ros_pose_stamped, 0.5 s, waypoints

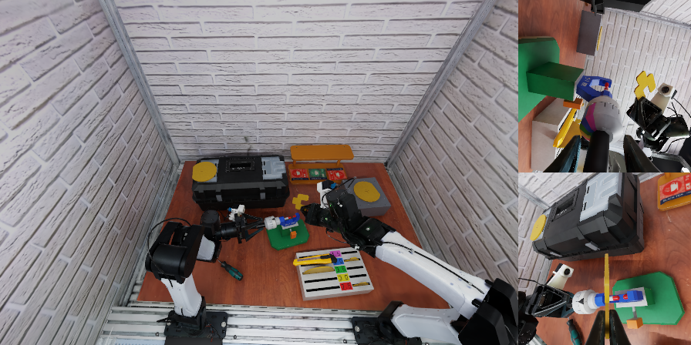R 317 -53 229, 63 52 -57, 17 -81 -56, 3. L 303 105 140, 26 -96 -5, 20 1 98, 39. Camera -91 82 894, 65 3 -76, 3 -100 -2
right_pose: {position: {x: 0.3168, y: -0.0525, z: 0.2287}, orientation: {x: -0.886, y: 0.024, z: -0.348, w: 0.305}}
right_gripper: {position: 0.0027}
left_pose: {position: {x: 0.3029, y: 0.1055, z: 0.1402}, orientation: {x: 0.705, y: 0.165, z: 0.022, w: 0.690}}
left_gripper: {position: 0.0393}

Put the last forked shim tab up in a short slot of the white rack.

right_pose: {position: {x: 0.3123, y: -0.0579, z: 0.2692}, orientation: {x: -0.762, y: 0.087, z: -0.391, w: 0.509}}
right_gripper: {position: 0.0000}
left_pose: {position: {x: 0.2880, y: 0.1495, z: 0.1869}, orientation: {x: 0.700, y: 0.125, z: 0.036, w: 0.702}}
left_gripper: {position: 0.0455}
